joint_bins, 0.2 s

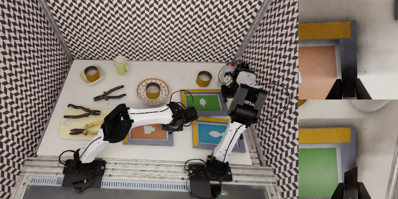R joints -20 119 93 -53 -5 -21, 417 -444 57, 19 0 -98, 3 -100 0, 17. L joints -69 134 111 -62 -17 -68, 221 -120 42, 29 2 -96, 1 -100 -1, 17. Camera -191 -28 926, 55 3 -84, 4 -100 -1

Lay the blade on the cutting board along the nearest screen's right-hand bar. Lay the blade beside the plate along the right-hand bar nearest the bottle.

128 129 126 131 127 128 41 128 129 125 132 128 128 37
